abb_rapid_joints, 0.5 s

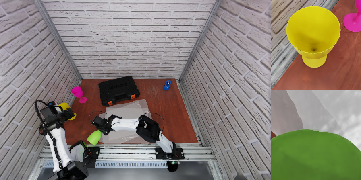R joints 74 125 96 -30 3 103, 160 206 51, 19 46 -87, -46 -74 -49, 51. L joints 38 44 46 -45 2 1, 205 455 200, 59 42 -69, 58 -82 0, 94. Camera -123 -50 891, 63 -1 -78, 0 -100 1
T_ROB_R: MoveAbsJ [73.9,125.1,95.5,-30.5,3.5,103.0], vmax, fine, tool0;
T_ROB_R: g_MoveTo 50.6;
T_ROB_L: MoveAbsJ [38.0,44.3,46.0,-44.9,2.0,1.1], vmax, fine, tool0;
T_ROB_L: g_MoveTo 93.8;

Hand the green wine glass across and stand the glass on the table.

T_ROB_R: MoveAbsJ [73.2,127.5,96.6,-27.4,4.9,103.2], vmax, fine, tool0;
T_ROB_R: g_MoveTo 49.7;
T_ROB_L: g_MoveTo 94.2;
